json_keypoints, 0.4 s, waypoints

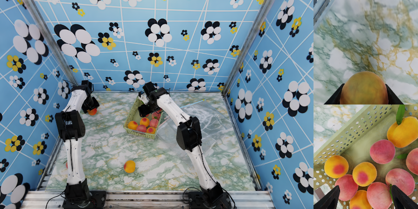R 456 21 122, 19 35 -92, 61 -77 -17, 78. L 527 406 56, 17 17 -97, 66 -75 -2, 58. Camera -118 -50 904, 63 1 -77, 1 -100 0
{"right": {"points": [433.2, -21.7, 231.6, 426.3, 58.9, 130.2, 486.2, -17.2, 113.3]}, "left": {"points": [506.6, 385.5, 172.0, 553.2, 376.9, 55.0, 501.1, 435.6, 56.2]}}

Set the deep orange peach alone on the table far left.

{"right": {"points": [426.6, -19.1, 224.9, 413.0, 58.1, 121.8, 474.1, -16.0, 104.4]}, "left": {"points": [515.0, 385.2, 148.7, 563.0, 375.0, 32.7, 515.3, 434.9, 32.9]}}
